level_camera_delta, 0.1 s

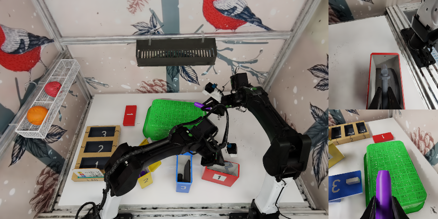R 170 649 542, -78 58 25, 31 1 95, 21. L 223 732 305, 72 66 -22, -27 -3 -96, 8. Camera 894, -2 78 63, 100 3 0

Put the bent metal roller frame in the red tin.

R500500500500500500479 L501494499502501496492
